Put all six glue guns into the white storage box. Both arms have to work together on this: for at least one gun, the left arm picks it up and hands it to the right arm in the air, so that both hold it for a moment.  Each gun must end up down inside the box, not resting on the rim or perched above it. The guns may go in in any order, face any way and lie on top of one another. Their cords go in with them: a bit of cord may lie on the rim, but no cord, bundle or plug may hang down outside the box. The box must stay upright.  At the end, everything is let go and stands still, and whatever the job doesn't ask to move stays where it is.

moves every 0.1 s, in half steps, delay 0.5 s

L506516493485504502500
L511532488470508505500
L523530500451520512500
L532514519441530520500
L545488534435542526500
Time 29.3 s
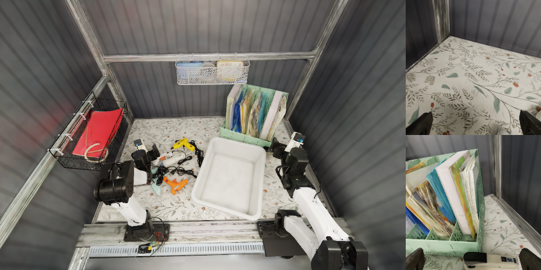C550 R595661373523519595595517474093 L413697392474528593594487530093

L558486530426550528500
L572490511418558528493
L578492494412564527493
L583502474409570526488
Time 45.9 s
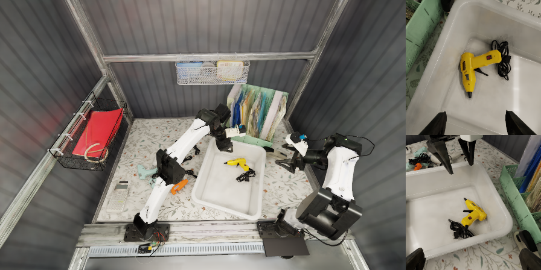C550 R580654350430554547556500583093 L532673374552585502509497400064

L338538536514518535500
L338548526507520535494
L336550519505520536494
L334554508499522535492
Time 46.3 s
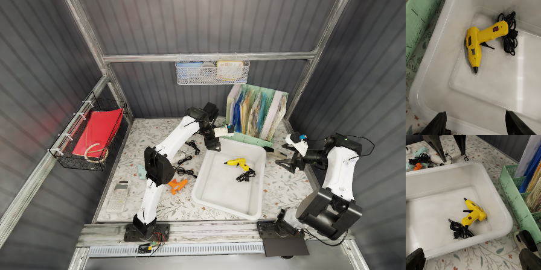C550 R580654350430554547556500583093 L514673377546589505508502400064

L335556500497524534495
L337558501491524533492
L340562502488524532494
L358558504487522526493
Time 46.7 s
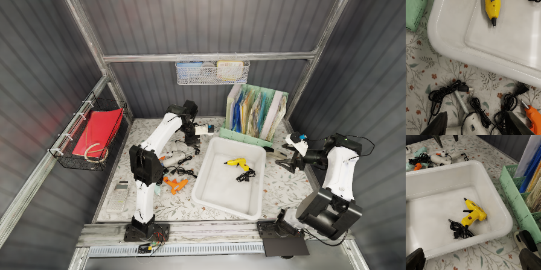C550 R580654350430554547556500583093 L485677385533594510504509401059

L376566499479520524495
L413568494477516517500
L440566491476512512500
L470546490481510509500
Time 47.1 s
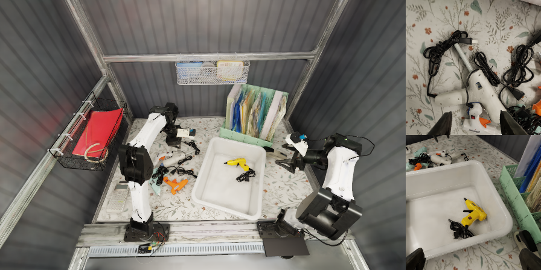C550 R580654350430554547556500583093 L462683387522597509499509400051

L485530488486508507500
L493526486486508507500
L495528486486506507500
L495528486486506507500
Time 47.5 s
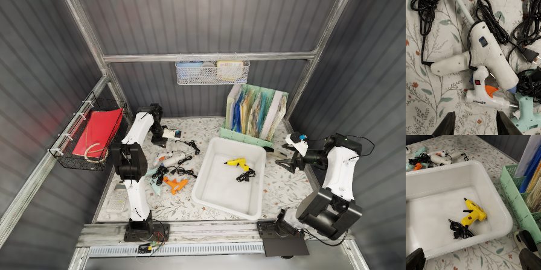C550 R580654350430554547556500583093 L443688390515599506495507400046

L495526486486504505500
L495524488486504505500
L496516491491502504500
L500508494
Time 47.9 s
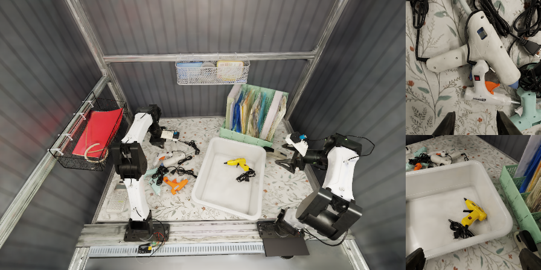C550 R580654350430554547556500583093 L441689390514599505493506400046

hold
hold
hold
hold
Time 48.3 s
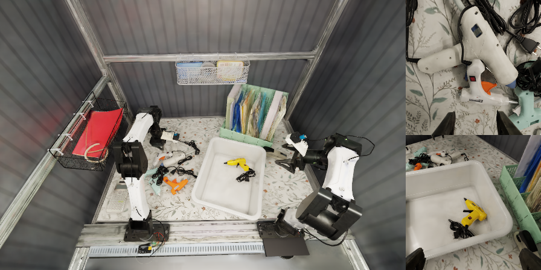C550 R580654350430554547556500583093 L440692389512599500492501400046

L502512509504498499500
L504526518509496498500
L505554522509494498500
L508574525511492499500
L511578521509492498500
L512578518509492498500
L512566516507494498500
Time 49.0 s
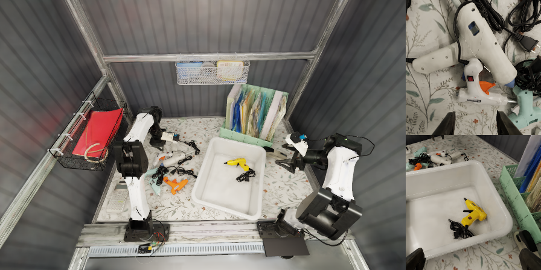C550 R580654350430554547556500583093 L440694388511599499492500400046

L512562509504496499500
L511546507
L510536503501496498500
L507524504
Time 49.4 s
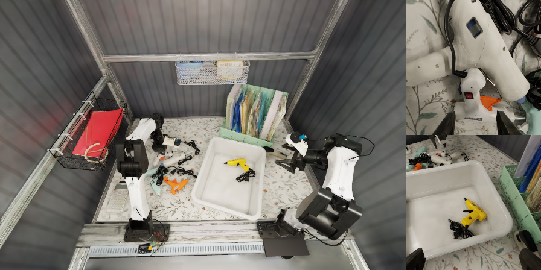C550 R580654350430554547556500583093 L440705388511599498493499400046

L507516506
L505514503
L506512502
L506512502
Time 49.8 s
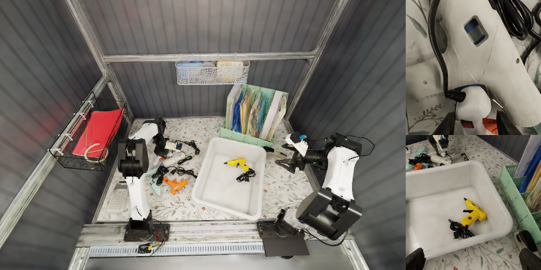C550 R580654350430554547556500583093 L441712388511599499493500400046

L506514502
L506512502
L504508499
L504504499
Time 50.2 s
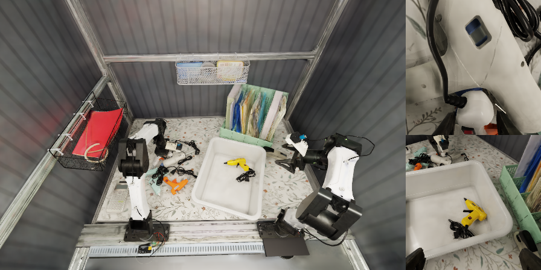C550 R580654350430554547556500583093 L441713388511599500493500400046

hold
hold
hold
hold
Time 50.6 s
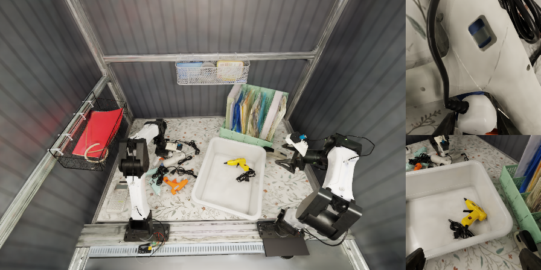C550 R580654350430554547556500583093 L441715388511599499495500400046

L500498500500502500460
L500498500500502500460
L500498494498500499474
L500498494498500501474
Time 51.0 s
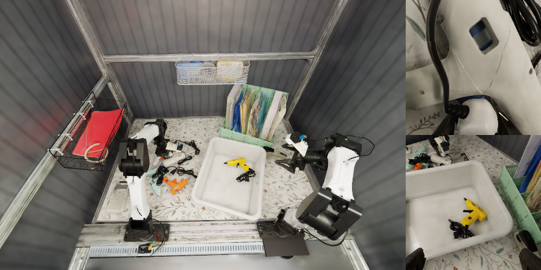C550 R580654350430554547556500583093 L442715388511599499495500400046

L500498494498500501474
L500498494
L500498494
L499488487494500500490
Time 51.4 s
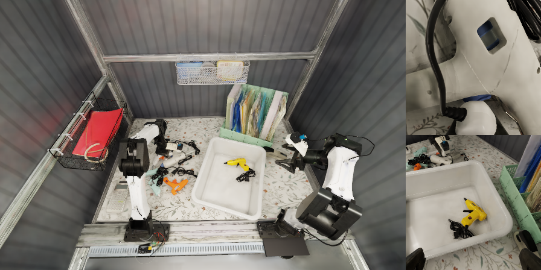C550 R580654350430554547556500583093 L442715389511599501495501400026

L499480481492500500490
L501452480492498500490
L505424483494498500490
L528404472500496500490
L549394461508494500490
L569390442514498502490
L578392430516502502490
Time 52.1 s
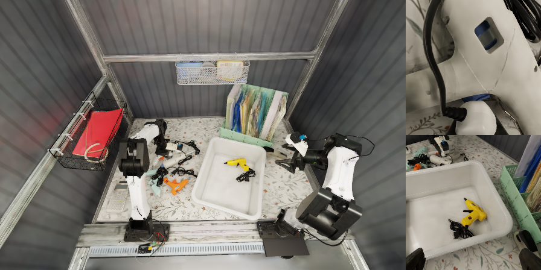C550 R580654350430554547556500583093 L442715387511599498495499400026

L557372449530510504490
L531352475544518505490
L509324513561512504490
L499306537570506500490
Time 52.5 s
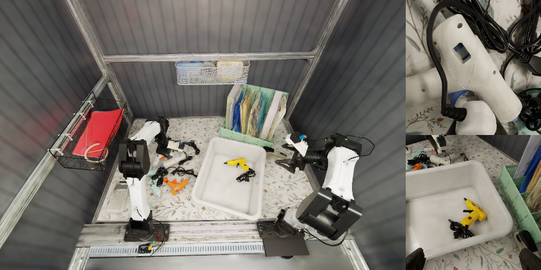C550 R580654350430554547556500583093 L449703380511599495494496400026

L505294551577490491490
L516292548577478481490
L520306532569470473490
L521316524563466465490
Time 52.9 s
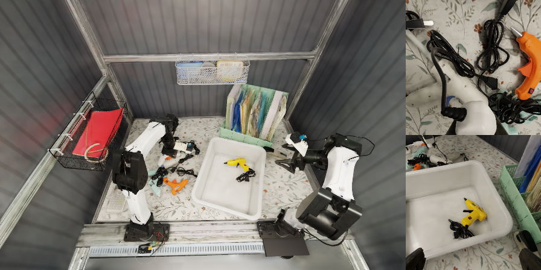C550 R580654350430554547556500583093 L459687372510599504486506401026

L515352522552472468490
L510380523544478474490
L504412526534484482490
L501430527530490487490
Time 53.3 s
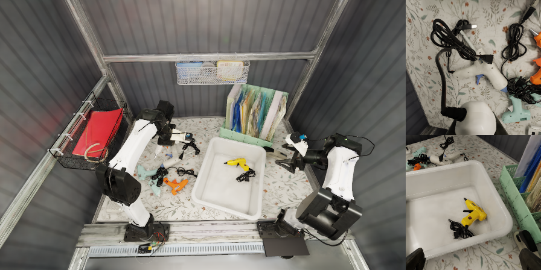C550 R580654350430554547556500583093 L461661376514593534489535407026

L499438527529492491490
L499440527527494491490
L499440527527494493490
L499440527527494493490
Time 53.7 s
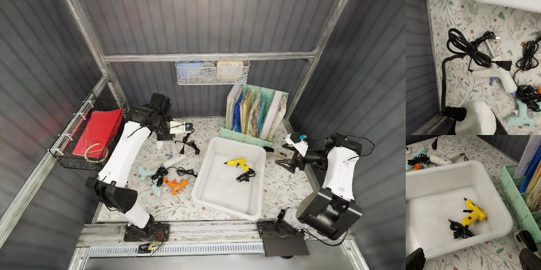C550 R580654350430554547556500583093 L464646375519585548503549413026

L500446525527494493490
L499460520520496493490
L500472515516498496490
L501488511509498498490
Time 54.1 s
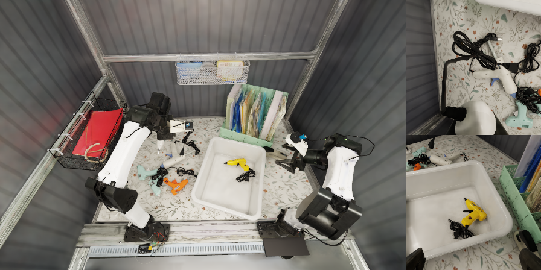C550 R580654350430554547556500583093 L464644375520585550506550413026

L502498509
L501502504
L500506500
L500506500
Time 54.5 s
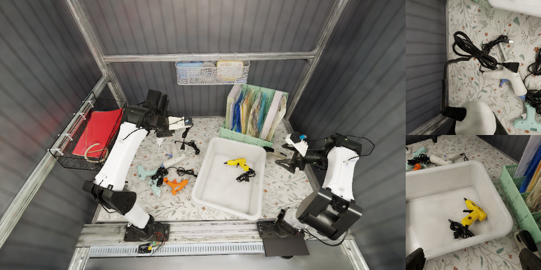C550 R580654350430554547556500583093 L464638377521579558509557419026

L501508498
L501508498
L501508498
L501506498
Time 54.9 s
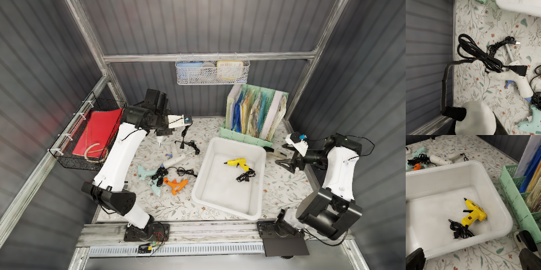C550 R580654350430554547556500583093 L464636379521577561510560421026

hold
hold
hold
hold
hold
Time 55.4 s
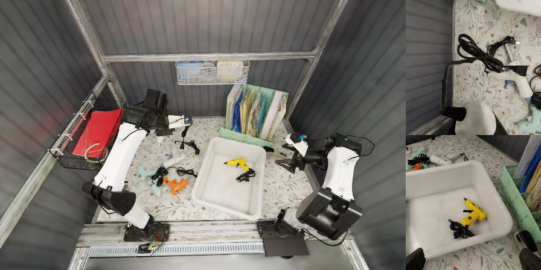C550 R580654350430554547556500583093 L464637379520577561510560421026

L514498502500496492490
L526496503500488485490
L564494502499482471490
L593494502498476460490
L629498497493472447490
L652500496489468439490
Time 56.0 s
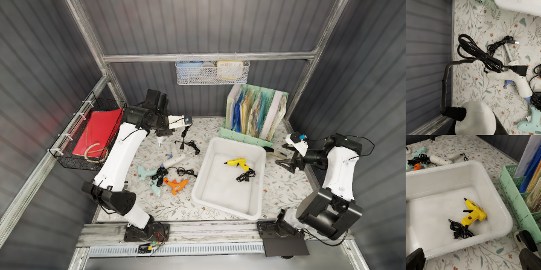C550 R580654350430554547556500583093 L464637379520577560510559420026

L666506498482468435490
L671514501476468436490
L670520507469468436490
L669514511465468437490
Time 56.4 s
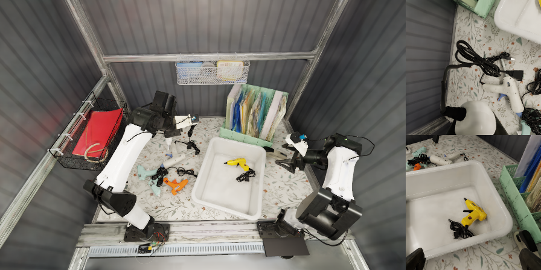C550 R580654350430554547556500583093 L478637376528574561524556421026

L662514505460464438490
L658522498453462442490
L635558484444456454490
L616586477437452465490
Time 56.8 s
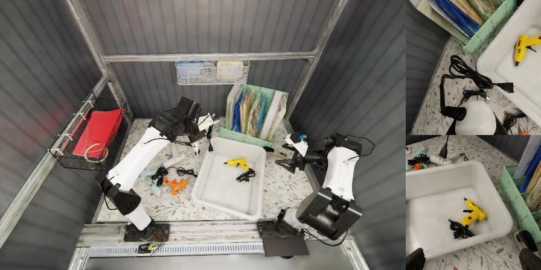C550 R580654350430554547556500583093 L502639373541571557544540419026

L575620474432448484490
L545636477428444498490
L514640464430448513490
L493642447429452525490
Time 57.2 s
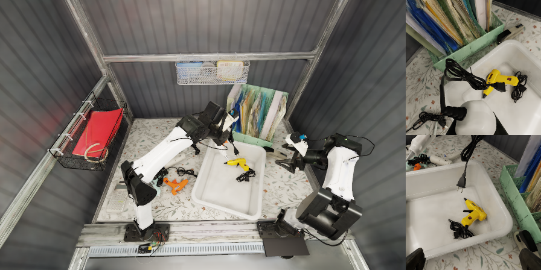C550 R580654350430554547556500583093 L527645371551570550563510423026

L470634418431464534490
L457628398429472541490
L443620388432474546490
L435622386435474551490
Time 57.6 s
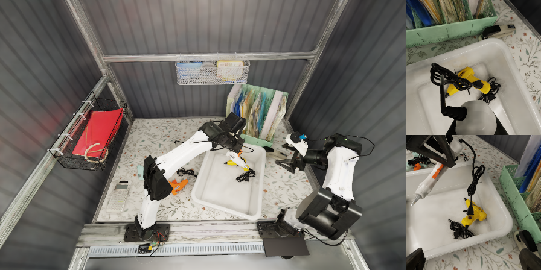C550 R580654350430554547556500583093 L540666367544582536581481445026

L436626388439476552490
L438634389440476555490
L450636408452482547490
L459634429463486540490
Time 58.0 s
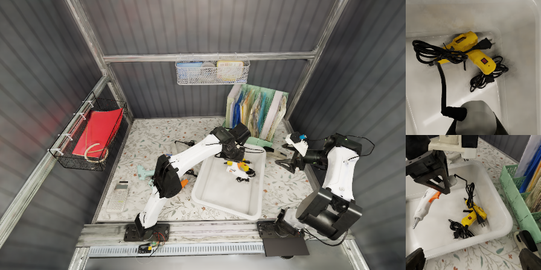C550 R580654350430554547556500583093 L538681356530594518590478463026

L465616452473492530490
L472602472484496521490
L473578485489498518490
L471560486490500516490
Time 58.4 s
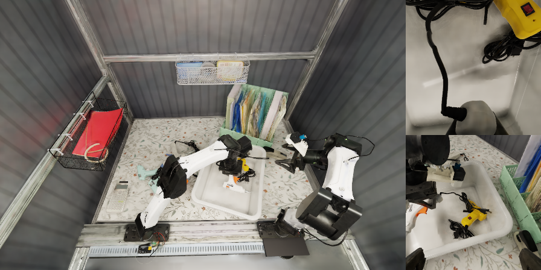C550 R580654350430554547556500583093 L532696343511599496597488478026

L473540491490500514522
L474532489490500516522
L474528489490500516520
L473526487490500516500
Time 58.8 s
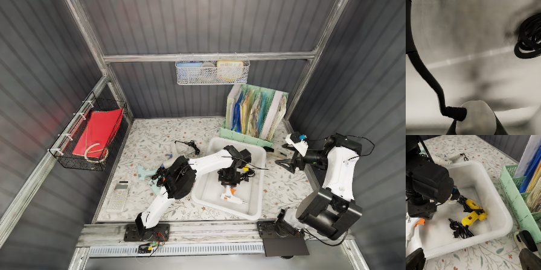C550 R580654350430554547556500583093 L529713335501599485598497482026

L472526489490500516500
L470526488492500516500
L467512485489500518500
L467494485489502518500
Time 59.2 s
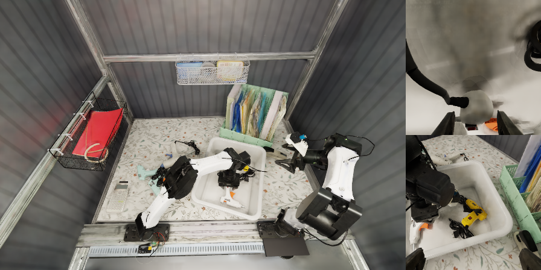C550 R580654350430554547556500583093 L529715335501599485598496482047

L473460493493500513500
L483432502496500507500
L488394507501498498500
L490368508504496491500
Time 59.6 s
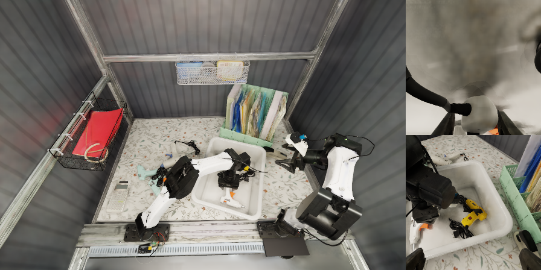C550 R580654350430554547556500583093 L528717334499599484598498482047

L487344503509496482500
L487320501515494473500
L490318499516494469500
L492332500516494469500
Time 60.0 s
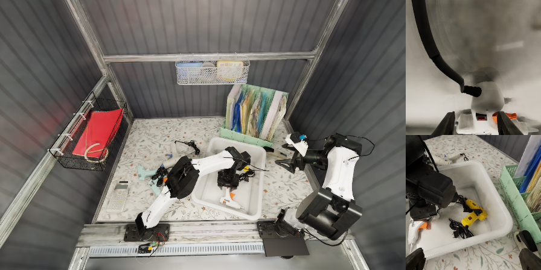C550 R580654350430554547556500583093 L527712334495598481598502482047

L492378500512496478500
L492418500508496486500
L490450497504498491500
L490464497503498495500
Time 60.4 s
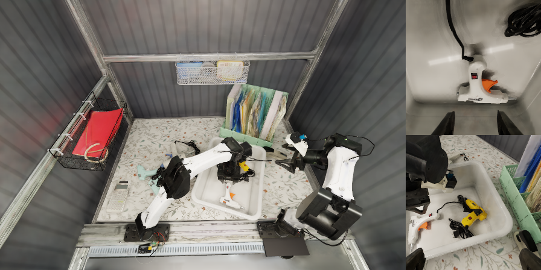C550 R580654350430554547556500583093 L527693336503599486598494484047

L490468497503498495500
L492468498504498493500
L494468498504498493500
L494468498504498493500
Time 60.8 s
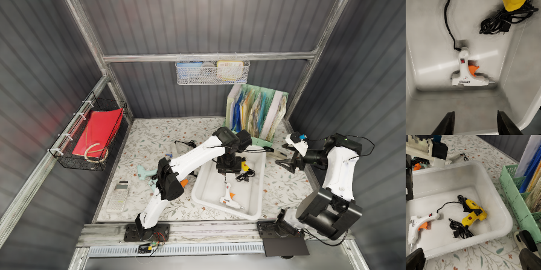C550 R580654350430554547556500583093 L528677337515599493598484484047

L494470500504498493500
L496478501
L498490501
hold
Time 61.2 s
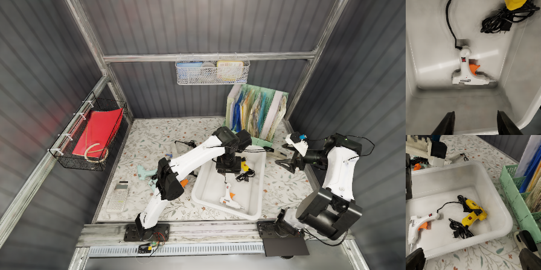C550 R580654350430554547556500583093 L528677336514599493598485485047

L501506502
L501506502
L502506501
L502506501
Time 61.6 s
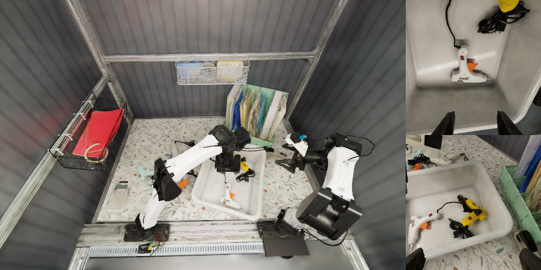C550 R580654350430554547556500583093 L527672336518598495597482485047

L502506501
L502506501
L502506501
L502504501
L502504501
L490506514502502501500
L480506528506502500500
L441508559510498503500
L410500582514496502500
L387488609518492501500
L381486624522492502500
L381498624524494504500
L380514619520496509500
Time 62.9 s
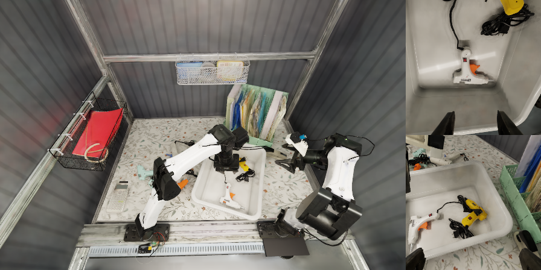C550 R580654350430554547556500583093 L525675338516598494598483487047

L375526612518496511500
L374528612520496511500
L370540602517494513506
L369544598515494514506
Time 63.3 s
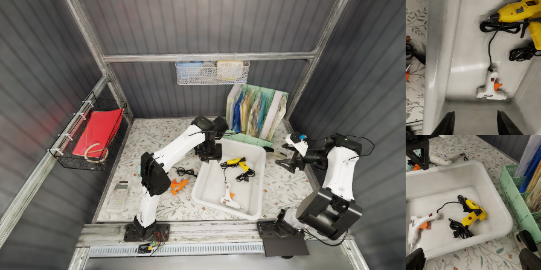C550 R580654350430554547556500583093 L507676356515599499599485497047

L373550599512494516506
L376558604510494517500
L390568595504494518500
L402566588502496515500
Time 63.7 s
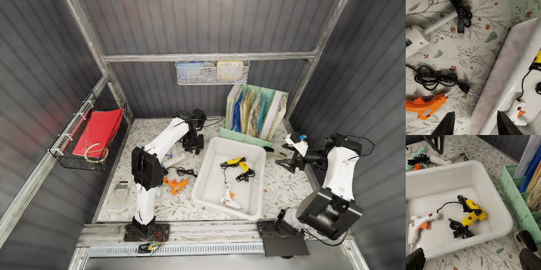C550 R580654350430554547556500583093 L485682373509599505599491506048

L432542569503498511500
L453522552504500507500
L477508531505504505500
L491504518503506505500
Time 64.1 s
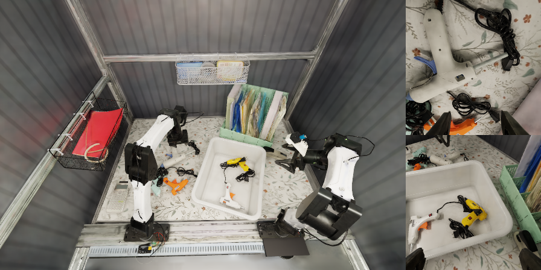C550 R580654350430554547556500583093 L463689388503600509599496516055

L497504510503506505500
L500504508503506505500
L500506508501506504500
L498506506501506504500
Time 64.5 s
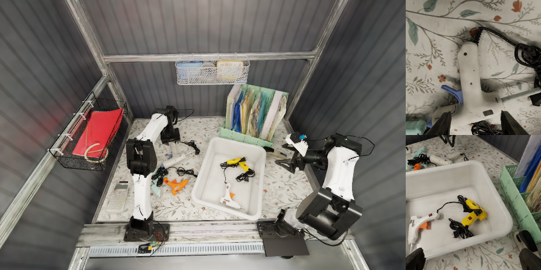C550 R580654350430554547556500583093 L451697398498600509598500522055

L498506506501504504500
L501504504
L501502504
L503500503
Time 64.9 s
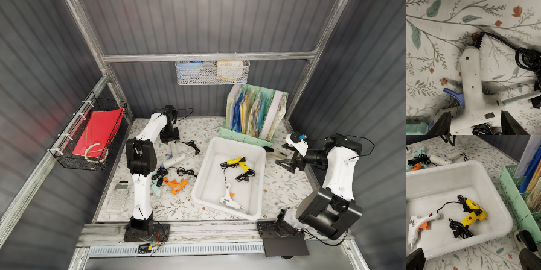C550 R580654350430554547556500583093 L451697398498600509598500521055

hold
hold
hold
hold
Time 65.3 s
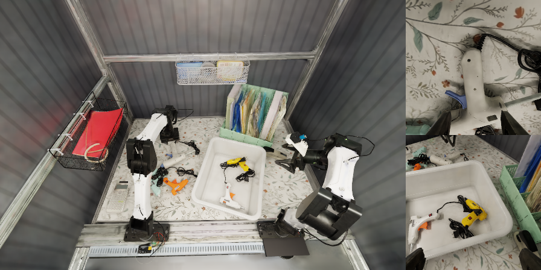C550 R580654350430554547556500583093 L450698399496599510598502520055

hold
L500512506502496499500
L502524515507492498500
L502554515507488498500
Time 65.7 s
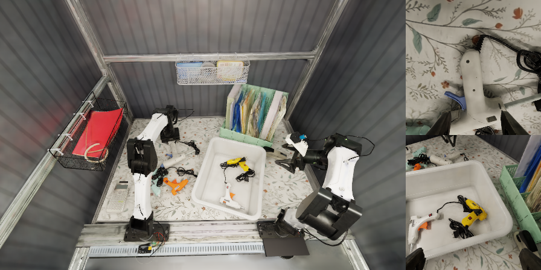C550 R580654350430554547556500583093 L450697399496599510598502519055

L500582508504486499500
L498590501500488500500
L497584503502492501500
L498572506502494499500
L497566503500494500500
L496548499
L494536492496494499500
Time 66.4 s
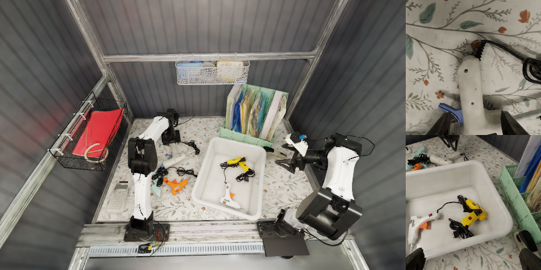C550 R580654350430554547556500583093 L451706400496599511598501522055

L494524490496494499500
L494516490496494499500
L495516488496496501500
L495516488494496500500
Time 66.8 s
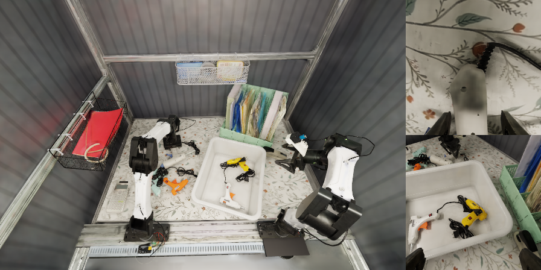C550 R580654350430554547556500583093 L451716400496599511597502523055

L493516488494494500500
L493516488494494500500
L495510488496496499500
L496506491
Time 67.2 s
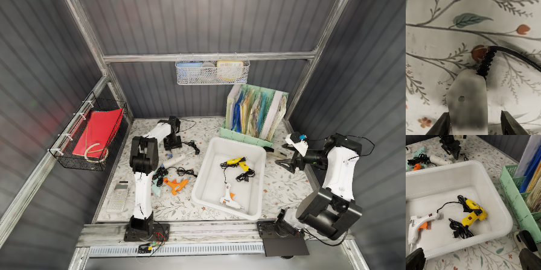C550 R580654350430554547556500583093 L451718401496599512597501523055

L499502496
L499496502
L501496502
L501496502
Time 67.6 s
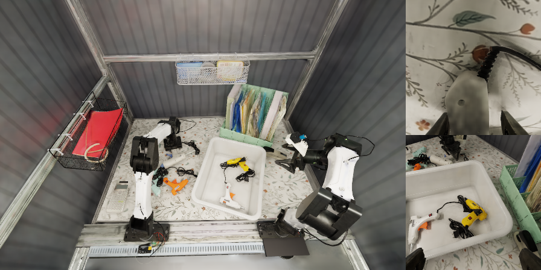C550 R580654350430554547556500583093 L451719400496599510597502524055

L501496502
L501496502
L499496502
L500496500
L500496500
hold
L500496500500500500460
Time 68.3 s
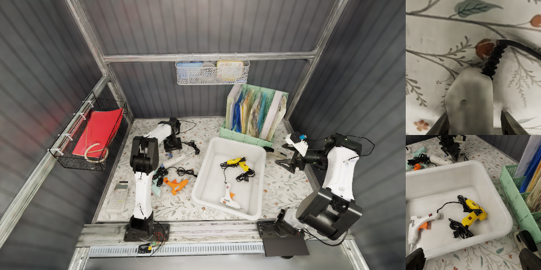C550 R580654350430554547556500583093 L451720399496599509597502524055

L498496499500500500460
L498496499500500500462
L498496499499500502462
L498496499499500502462
hold
